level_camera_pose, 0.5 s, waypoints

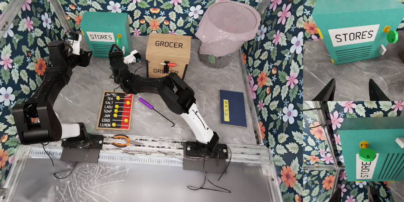R -180 656 630, -21 -2 98, -2 100 2, 36. L -324 659 611, 25 44 86, 96 0 -28, 49. Camera 878, 0 89 46, 100 0 0
R455664408479498598498600502036 L419665403525544586596500472049

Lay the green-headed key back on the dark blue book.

R454670413477502597502600499036 L419665403525544586596500472050
